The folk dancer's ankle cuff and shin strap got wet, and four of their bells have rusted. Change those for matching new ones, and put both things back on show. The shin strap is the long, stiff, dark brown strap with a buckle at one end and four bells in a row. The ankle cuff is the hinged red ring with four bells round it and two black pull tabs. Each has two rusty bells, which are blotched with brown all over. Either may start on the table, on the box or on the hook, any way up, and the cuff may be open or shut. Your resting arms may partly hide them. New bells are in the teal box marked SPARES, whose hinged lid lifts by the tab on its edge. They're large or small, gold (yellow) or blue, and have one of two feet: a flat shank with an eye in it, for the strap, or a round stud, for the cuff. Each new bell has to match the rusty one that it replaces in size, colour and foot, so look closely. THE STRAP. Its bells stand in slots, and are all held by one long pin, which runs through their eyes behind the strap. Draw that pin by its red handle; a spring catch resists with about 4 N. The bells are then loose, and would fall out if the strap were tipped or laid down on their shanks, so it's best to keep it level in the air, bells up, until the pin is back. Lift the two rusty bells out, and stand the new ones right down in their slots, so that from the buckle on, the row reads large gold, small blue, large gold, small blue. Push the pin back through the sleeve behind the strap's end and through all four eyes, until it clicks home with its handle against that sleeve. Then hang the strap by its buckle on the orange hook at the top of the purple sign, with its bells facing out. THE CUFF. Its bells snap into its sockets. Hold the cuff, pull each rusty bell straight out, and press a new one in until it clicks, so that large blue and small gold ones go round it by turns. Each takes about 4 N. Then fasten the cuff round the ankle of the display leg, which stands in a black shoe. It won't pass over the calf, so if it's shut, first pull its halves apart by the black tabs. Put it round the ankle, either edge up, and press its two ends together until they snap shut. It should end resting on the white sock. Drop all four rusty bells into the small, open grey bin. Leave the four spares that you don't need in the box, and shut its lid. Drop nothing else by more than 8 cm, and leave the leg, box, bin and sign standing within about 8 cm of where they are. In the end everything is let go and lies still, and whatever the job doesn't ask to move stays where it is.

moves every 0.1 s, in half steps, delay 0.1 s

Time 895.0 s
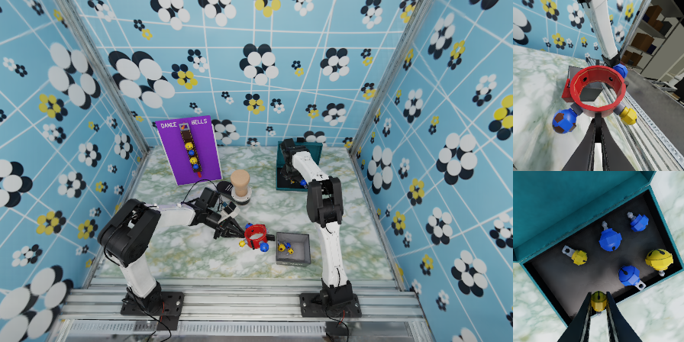C551 R547713405523594525583495444020 L491696328590515460467466412008

R500480504
R499478506
R499480506
R499482506
R500484504
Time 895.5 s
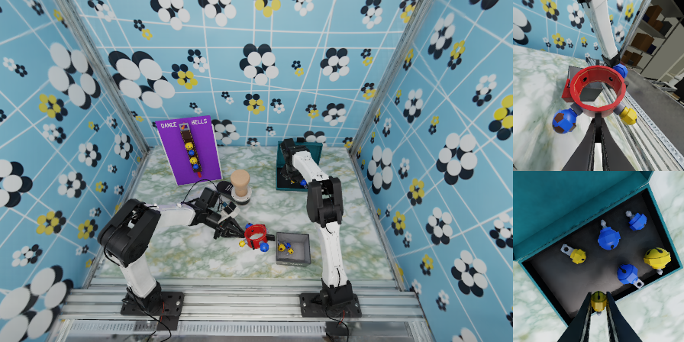C551 R548712405523594524583494444020 L491696328590515460467466412008

R500484504
R500486504
R501486503
R501488503
R501490503
hold
R502504501
R500504500
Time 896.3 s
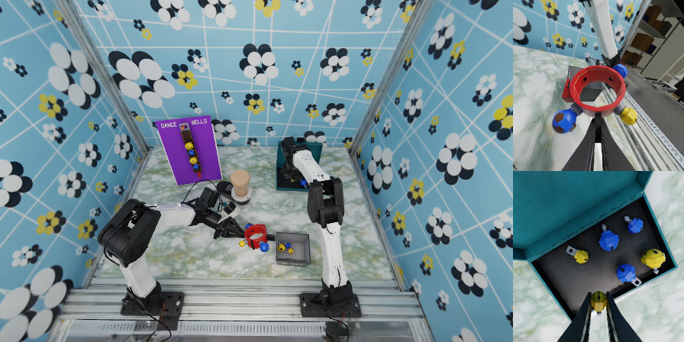C551 R547710405522594526583496444020 L491696328590515460467466412008

R500506500
R500506500
R500504500
R500506500
R500506500
R500504500
R500504500
R498492480500516500490
R493478460502530501490
R484478432502540501490
R474478413502542501490
R465482409502538501490
R466496411502536501490
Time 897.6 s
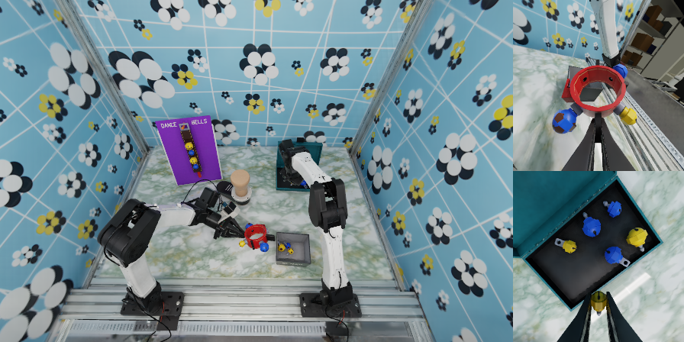C551 R546707397526594523572497431020 L491696328590515460467466412008

R471508411502538501490
R474514408500538500490
R473520410503536499490
R470522413503534499490
R470524417503534499490
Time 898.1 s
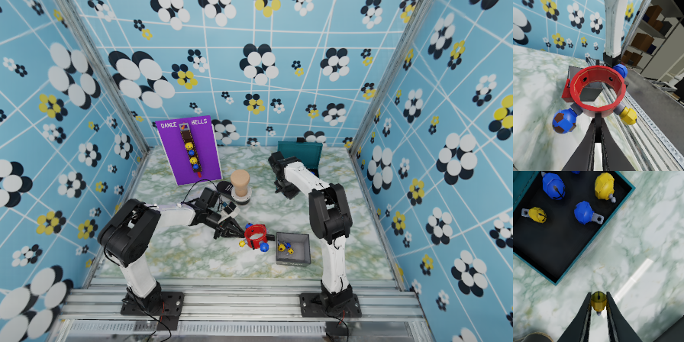C551 R539708379529594518557498418020 L491696328590515460467466412008

R474538428503530499490
R480554435501526498490
R488554447499520497490
R499546462495510496490
R505538474493502495490
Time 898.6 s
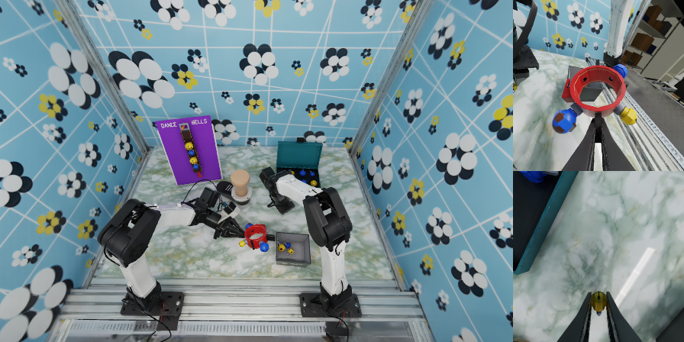C551 R534716367531594514545498411020 L491696328590515460467466412008

R508530477492498492490
R508524477492498492490
R509520480492498492490
R510520478491498492490
R510520478491498492490
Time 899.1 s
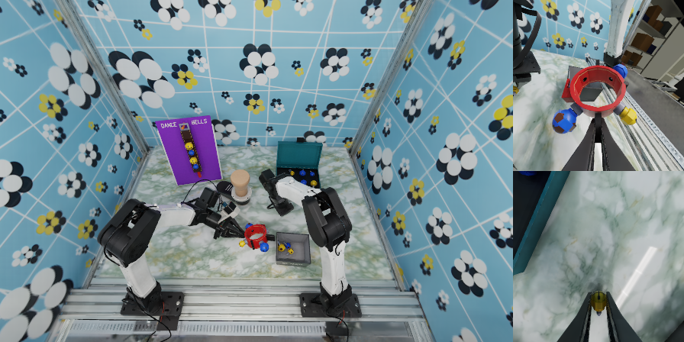C551 R533718367530594515544500410020 L491696328590515460467466412008

R508518475491498492490
R508518477490498493490
R505514483492498494490
R505510489493500495530
R506508492494500498530
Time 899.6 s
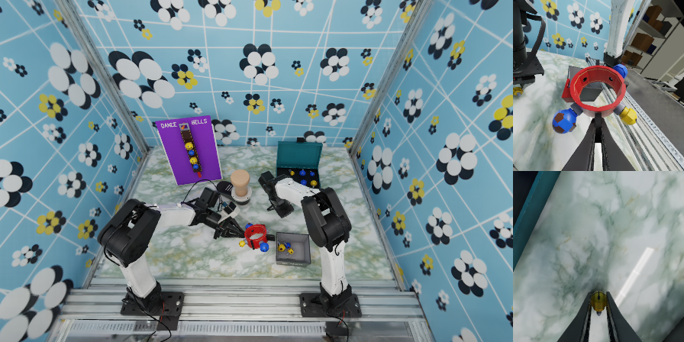C551 R534719365533594513545496411022 L491696328590515460467466412008

R502506494496500498524
hold
hold
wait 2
R491502496492498514500
R484504491484494526500
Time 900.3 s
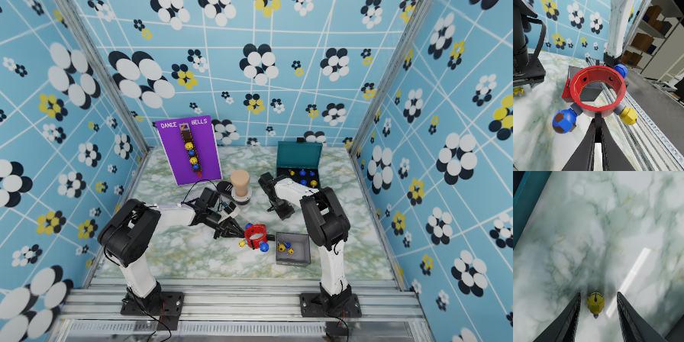C551 R534720364534594511545494411048 L491696328590515460467466412008

R482502490478494541500
R482498492474496550500
R485492495474498554500
R485490495474498554500
R483488495474496554500
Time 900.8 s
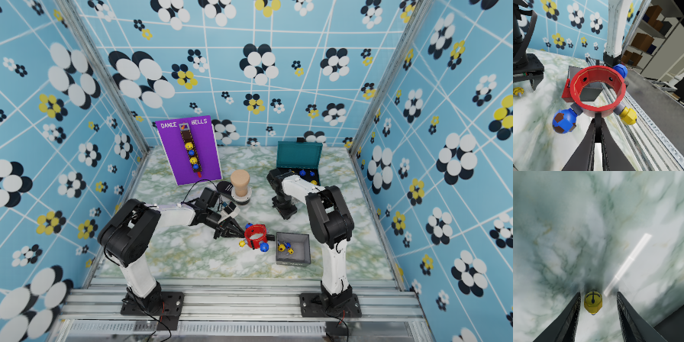C551 R534722362514599498547492412048 L491696328590515460467466412008

R477486497476496555500
R476484500478496556500
R476482500477496558500
R478480501477496558500
R478478499477496558500
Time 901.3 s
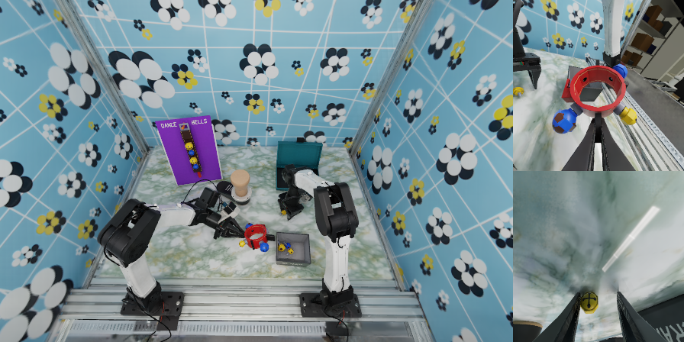C551 R534722362486597482548491413048 L491696328590515460467466412008

R486484507482500551500
R494490515485502546500
R494490515492502534500
R492490514497502523500
R490490509501500513500
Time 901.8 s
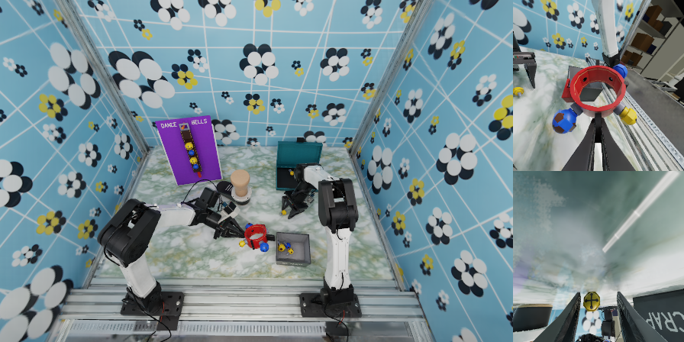C551 R535721363464589471549492413048 L491696328590515460467466412008

R492490509502500510500
R492490509502500510500
R492490509502502510500
R492490509503502508500
R495492507502502505500
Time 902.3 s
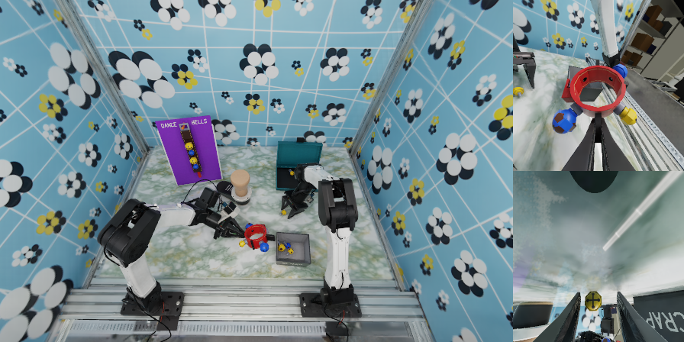C551 R534721363462588471549493413048 L491696328590515460467466412008

R498494506502502505460
R500494504501502503460
R501496503500500500471
R501498503500500500481
R500500500500500500481
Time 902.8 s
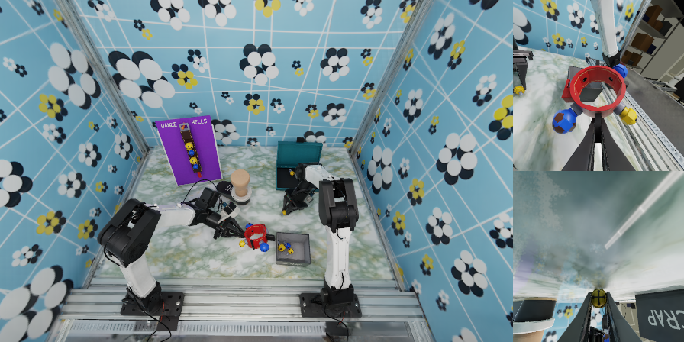C551 R534720364459587472549495413020 L491696328590515460467466412008

R500502496498500499481
R500470496
R502436496
R501440498
R501452498
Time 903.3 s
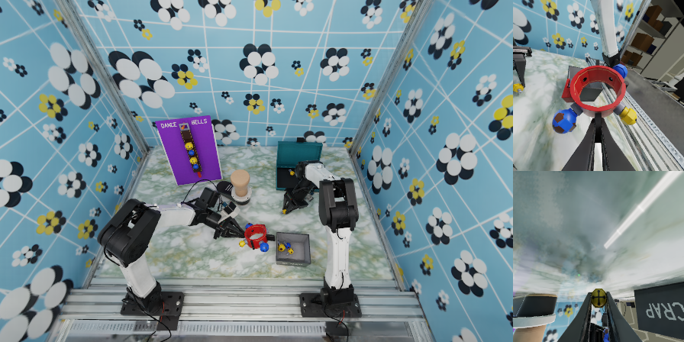C551 R534717364459587471549494413020 L491696328590515460467466412008

R501470492
R502474496
R500474500506500501490
R499476502506500501490
R501476503506500501490
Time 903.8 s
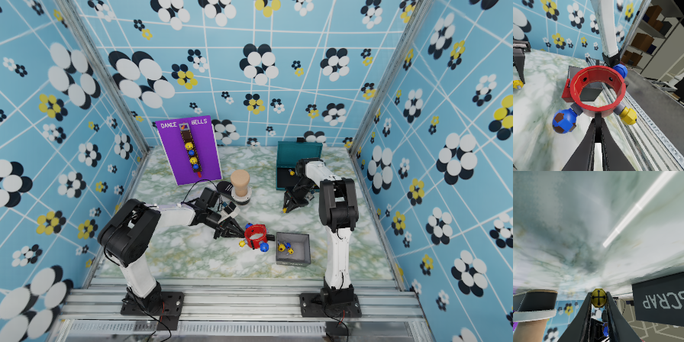C551 R534715364459586470549492413020 L491696328590515460467466412008

R500484500
R500494500
hold
hold
hold
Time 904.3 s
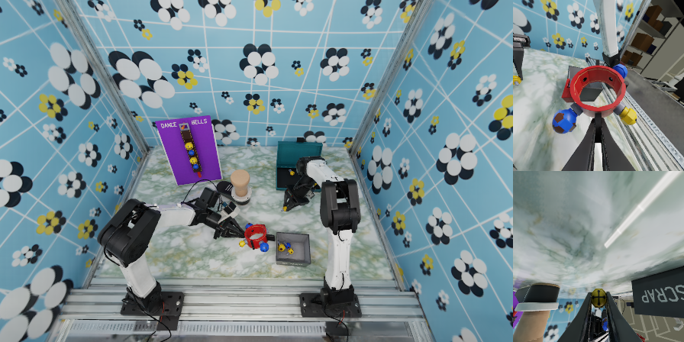C551 R534712364459587472549495413020 L491696328590515460467466412008

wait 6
R494484478498502499490
R486466457496504498490
R477436427
R469410410
R461398398498502499490
R461400394496504498490
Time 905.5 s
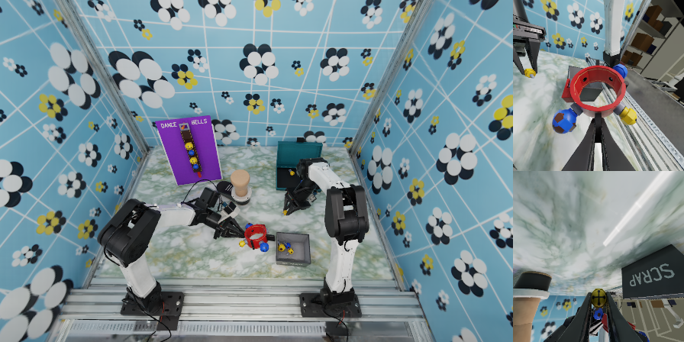C551 R532702354460587473548495412020 L491696328590515460467466412008

R463430414492506499490
R469458435490506498490
R474480454490506498490
R478492464492504499490
R480490472494504499490
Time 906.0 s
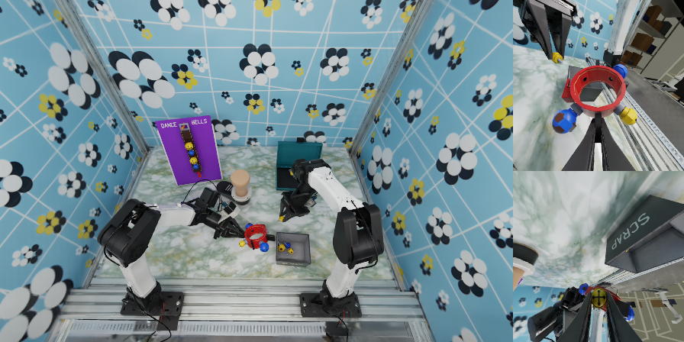C551 R526690340460588473547495412020 L491696328590515460467466412008

R482488477
R484488478
R485490478
R485490478
R485490478
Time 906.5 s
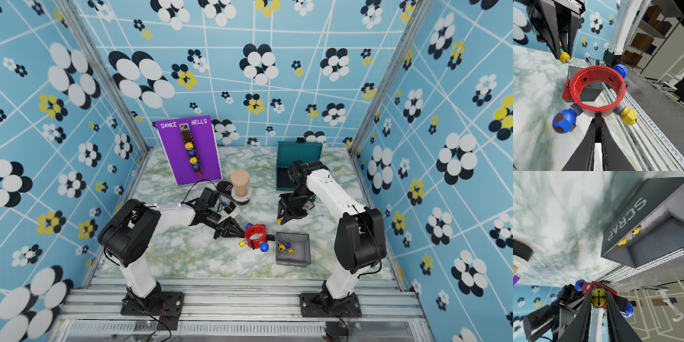C551 R523688337460587473546494412020 L491696328590515460467466412008

R488494482
R491496485
R493500491
R495500491
R495500491
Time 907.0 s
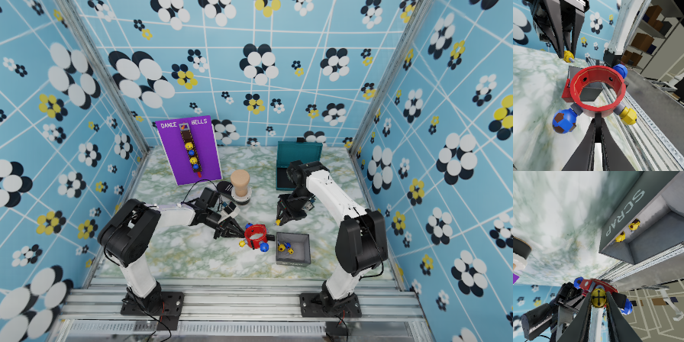C551 R522687336460587473546494411020 L491696328590515460467466412008

R495500491
R494500493
R496500494
R499498497
hold
hold
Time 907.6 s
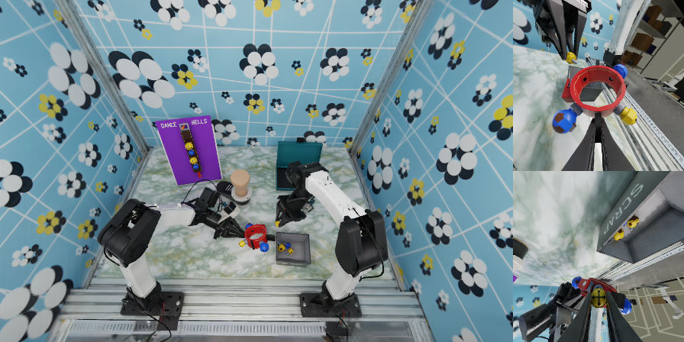C551 R522687335460587472546493411020 L491696328590515460467466412008

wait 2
R495506502501498503490
R490512502502498505490
R487518501
R485520500502498505490
R484518502502498505490
R487514505504500506490
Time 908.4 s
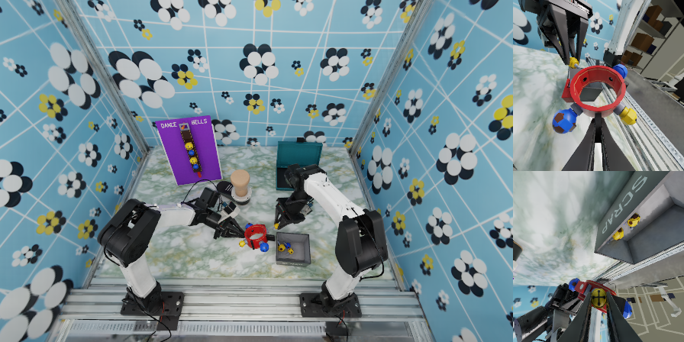C551 R520689333459586470547492412020 L491696328590515460467466412008

R486512503503500503490
R486510498
R487506499
R490504502
R494502508
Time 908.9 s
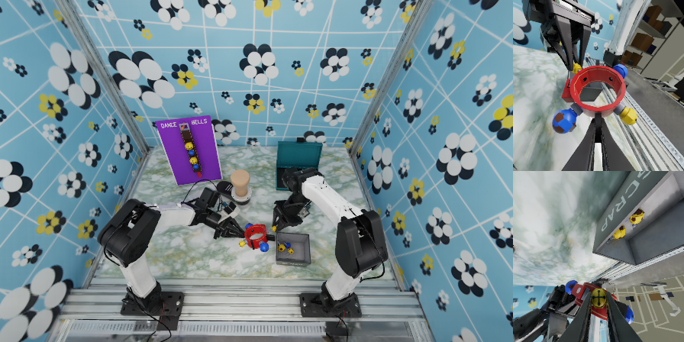C551 R519691332458585469547492412020 L491696328590515460467466412008

R496504509
R497504507
R497504507
R496502505
R498502504
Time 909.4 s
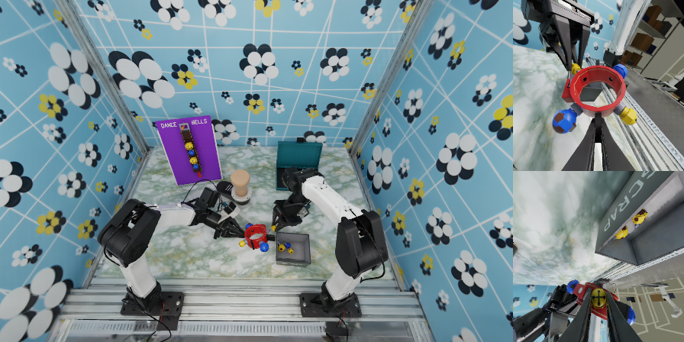C551 R518691332457585470547493412020 L491696328590515460467466412008

hold
hold
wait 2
R496502498
R491502496
R487502494
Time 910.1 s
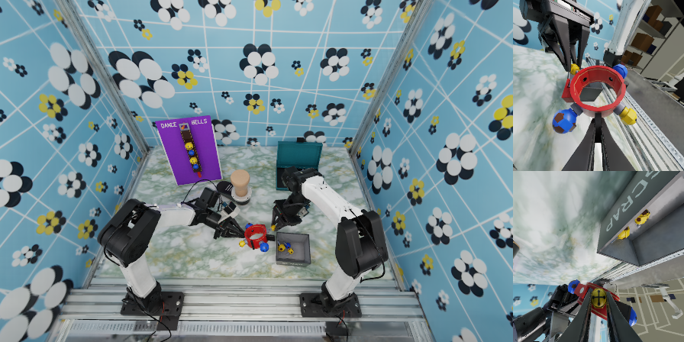C551 R518691333457586471547494412020 L491696328590515460467466412008

R488500493
R493500495
R496498494
R497498497
R499498497
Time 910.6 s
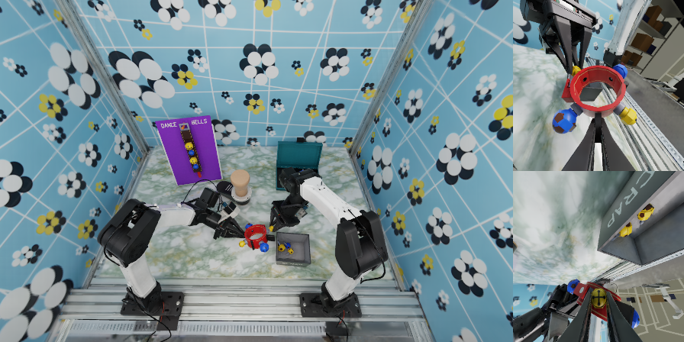C551 R516691332457585471547494412020 L491696328590516460467466412008

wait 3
R493496491495500502490
R488492486491500505490
R481488479488500508490
R472484473484500511490
R471484470484500513490
R473484471484500511490
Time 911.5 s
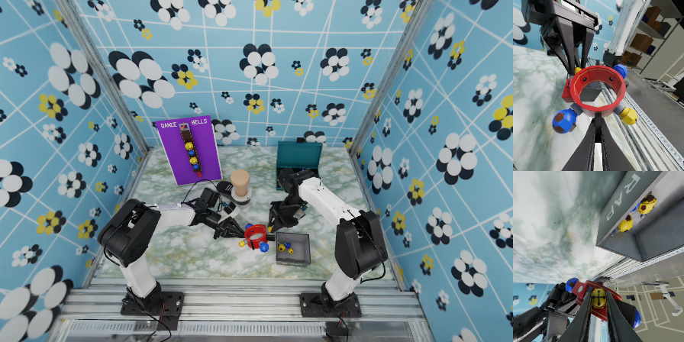C551 R515691331456584470547493412020 L491696327590515459466466412008

R475484472484498511490 L501502503
R477484473486498512490 L503502503
R476484474486498512490 L502502505
R476484474486498512490 L502502505
R482488481492498509490 L502502505
R488492486493496506490 L502502505
R491494492496496505490 L502502505
R495498496498496504490 L502502505
R495498496 L502502505
R498500499499496502490 L502502505
R501500503500498500490 L502502505
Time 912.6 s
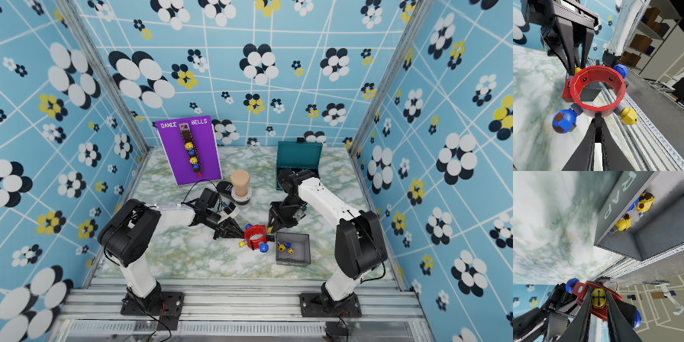C551 R514691331456585469546491412020 L491696327590515459466466413008

R505502504503498499490
R505502504
hold
hold
hold
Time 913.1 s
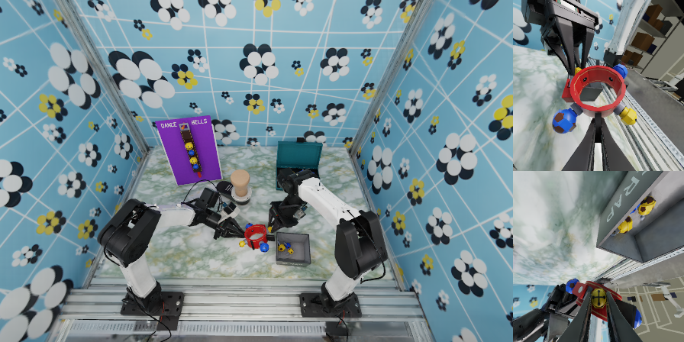C551 R515691331457585470546492412020 L491696328590516460467467412008

R503500499500498500514
R503500499498498499514
R503500499498500499512
R503502503 L497500492492502499493
R505502504 L496502489492504499493
R505502504 L496502489492504499493
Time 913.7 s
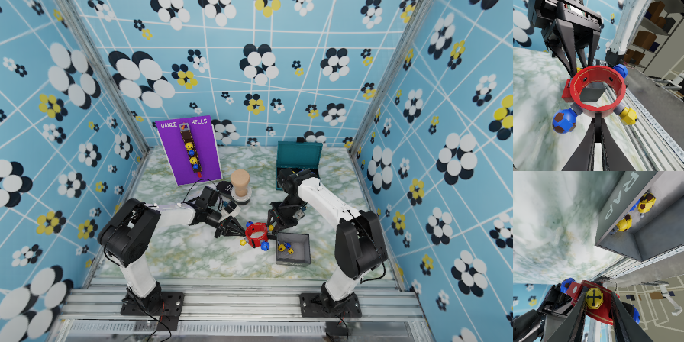C551 R514691331456585469547492412032 L492696329591517461467469411008

R531502518503498499500 L496500489492504499493
R558502532504494500500 L496496489494502498493
R555502530504494500500 L497494492
R530500526511488505500 L499496493
R503496519519480511500 L499496493
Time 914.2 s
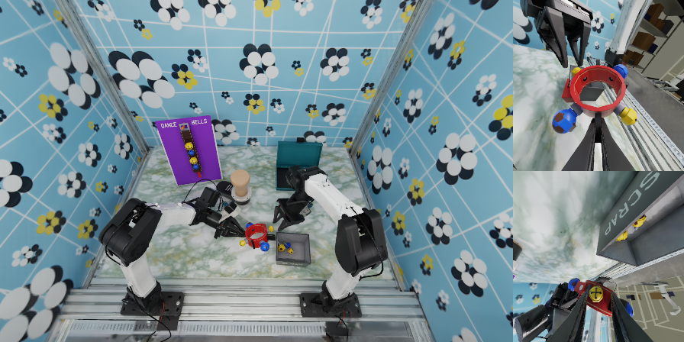C551 R521690334455584470547494412032 L492697329590516460467467412008

R489490521528474516500 L482502477506508507493
R482482527534470523500 L465508461513516516493
R478476532540468528500 L454498460525522522493
R476472535546466531500 L446490468536526527493
R475468537547466531500 L441490470541526531493
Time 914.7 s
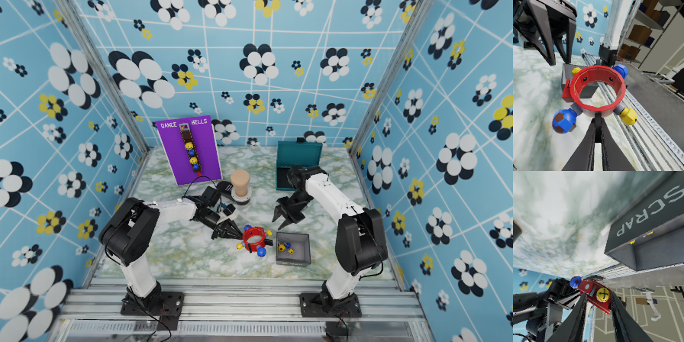C551 R520690335452583472561508421032 L489695326587522455462472412008

R475464537549466532500 L437488469542528533493
R475462537551466533500 L441480475542528533493
R475460537550466535500 L445470485544528534493
R477458538552466536511 L458466501544526534493
R477458538552466536511 L467466510542526533493
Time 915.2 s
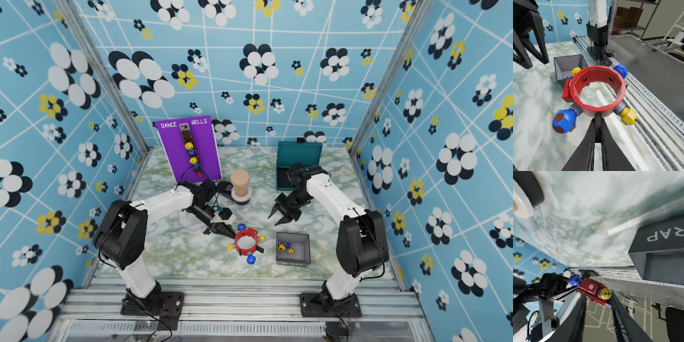C551 R516687338443579478572535440035 L482691325576546453451491413008

R477456538552466536507 L480470515541524535493
R476454540552466536500 L489474519541524535493
R476456540552466536500 L499480517539526536493
R479460539550466535500 L505484519537524536493
R480466537547468533500 L508494523537522536493
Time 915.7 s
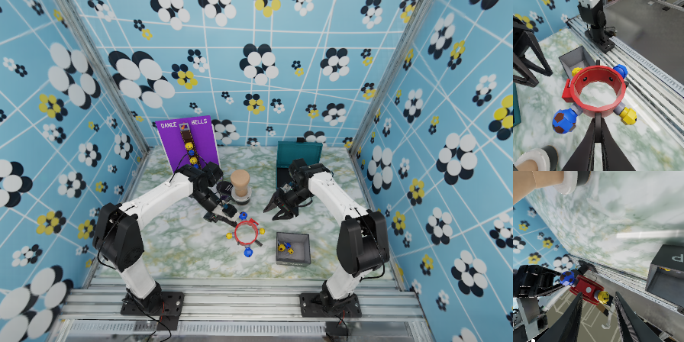C551 R512681342433573483573559467043 L484682333563567461440510421008

R480470537545468532500 L507500525536522537493
R478472536543468532500 L510498526535522535493
R479472534543468532500 L512494527536520533493
R484478528535476526500 L499502517526514526493
R484478526534476528500 L487508505515508522493
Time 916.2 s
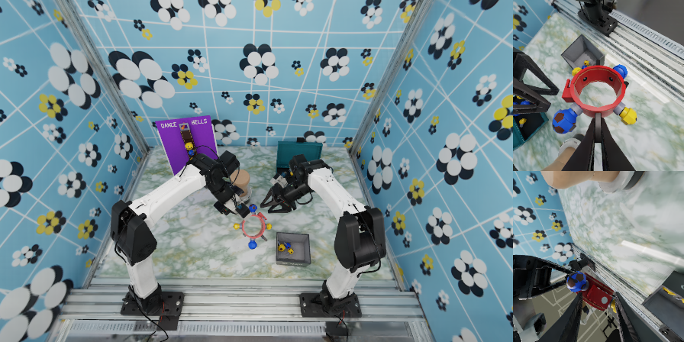C551 R509677346425565484566575496043 L491678339550582471428521433008

R483476525536474528500 L478514501507504520493
R481472529540470533500 L480512500504502517493
R479470528542468533500 L484510502503502514493
R484476521532476527500 L487508501503502512493
R485480520528478525500 L489506500502500510493
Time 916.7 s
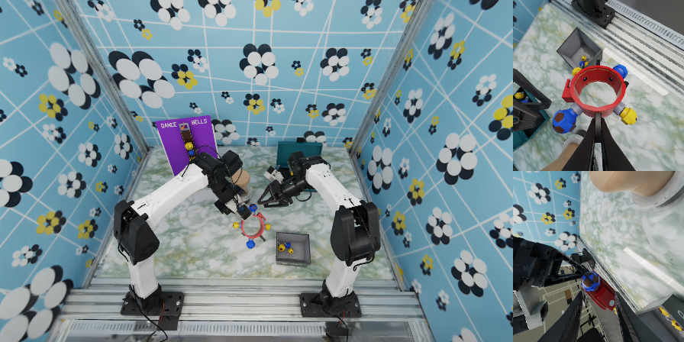C551 R505673349420557482553582521043 L490678339545585473426519436008

R487482516527480523500 L492504499501500507493
R485482520527480523500 L496502498
R487484516522486520500
R487490510522484520500
R485498504522484520500
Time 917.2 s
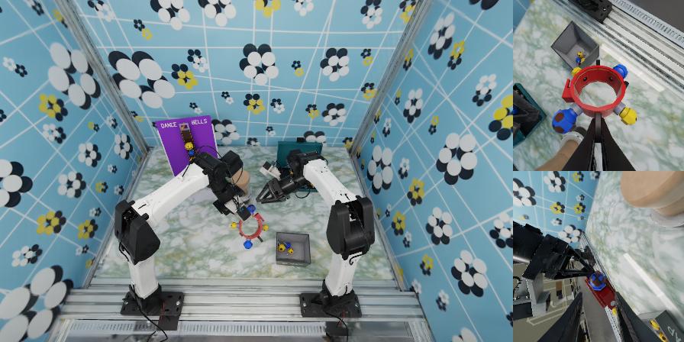C551 R503671351417551479541583538043 L489679339541587474425517436008

R487500505518486519500
R488500508513490514500
R491498507508494512500
R491496507507496509500
R492496509505498509500
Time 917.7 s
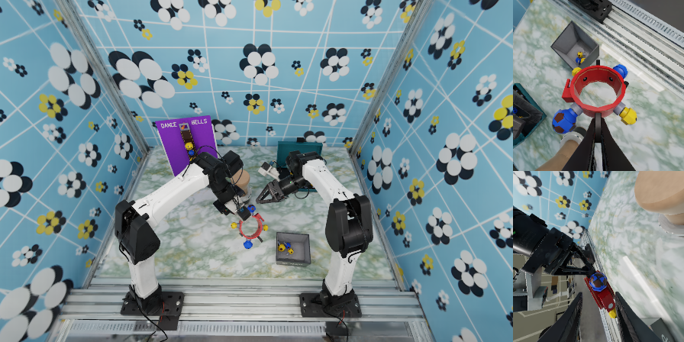C551 R503671350415548477534582546043 L489679339541587474425516436008

R492496509503500508500
R492496509504500506500
R494498508
R496498505
R498500504
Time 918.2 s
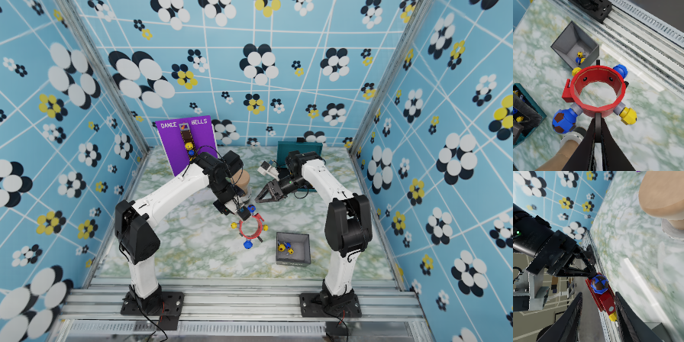C551 R502671351414546477531582548043 L489679339541587474425516436008

hold
hold
hold
hold
hold
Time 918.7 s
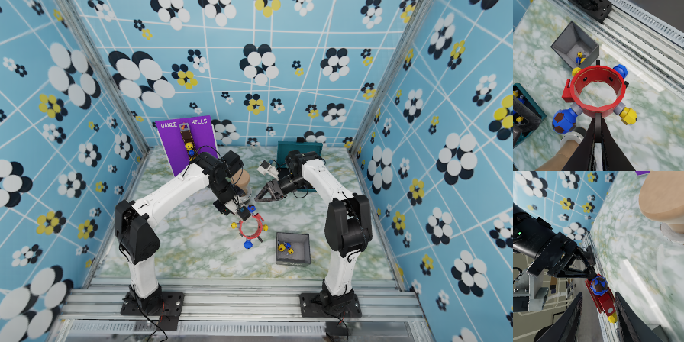C551 R502671351414546478531582549043 L489679339541587474425516436008

R491506501
R482512501502502501500
R476518494
R477522488
R481512488
R489498491
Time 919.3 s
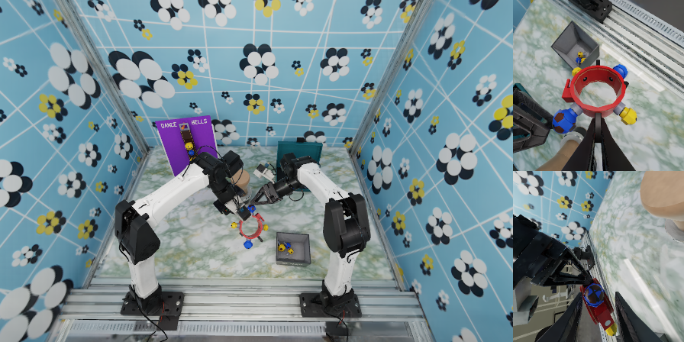C551 R498675350414546477531583547043 L489679339541587474425517436008

R494490489506502502500
R497492486
R498496480
R499496478502500501500
R499498478
